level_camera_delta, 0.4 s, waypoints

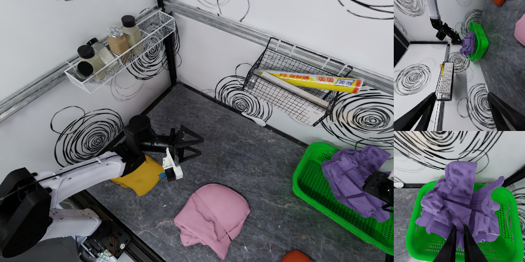R 541 555 165, 35 77 53, 83 1 -56, 14. L 5 515 263, 100 6 -7, -6 100 0, 92. Camera 766, 0 85 53, 100 0 0

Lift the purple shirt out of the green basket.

R502446503512500491486 L500499500501501499501
